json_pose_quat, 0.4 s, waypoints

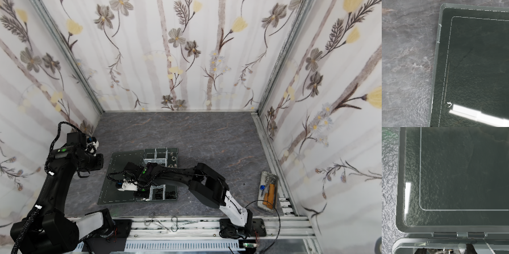R 147 177 56, -2 39 -92, 100 3 0, 30. L 238 365 162, 32 5 -95, 16 -99 0, 20. Camera -130 -74 887, 64 0 -77, -1 -100 0
{"right": {"position": [0.147, 0.177, 0.056], "rotation": [0.144, -0.682, -0.704, -0.136], "gripper": 0.030}, "left": {"position": [0.238, 0.365, 0.162], "rotation": [0.013, -0.983, -0.079, -0.164], "gripper": 0.020}}

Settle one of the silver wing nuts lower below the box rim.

{"right": {"position": [0.146, 0.175, 0.046], "rotation": [0.142, -0.685, -0.702, -0.135], "gripper": 0.031}}
